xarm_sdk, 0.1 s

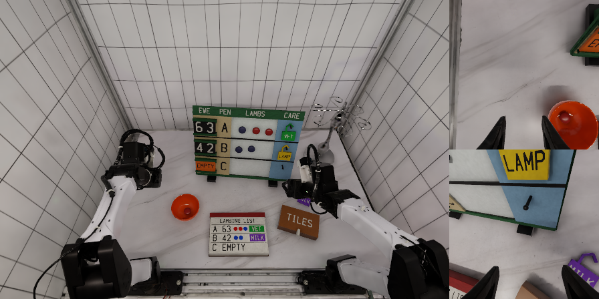R 316 -208 126, 64 30 -71, 18 -95 -24, 71. L 316 327 175, 50 -1 -87, -1 -100 0, 39. Camera -142 57 885, 65 0 -76, 0 -100 -1
right.set_servo_cartesian([315.7, -208.1, 126.4, -161.3, -41.5, -2.3])
right.set_gripper_position(642)
left.set_servo_cartesian([316.4, 327.0, 174.9, 179.8, -29.8, -0.5])
left.set_gripper_position(350)

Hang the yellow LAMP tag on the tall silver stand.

right.set_servo_cartesian([351.9, -200.5, 172.8, -172.9, -59.6, -4.0])
right.set_gripper_position(653)
left.set_servo_cartesian([316.5, 326.9, 174.9, 179.8, -29.8, -0.6])
left.set_gripper_position(343)
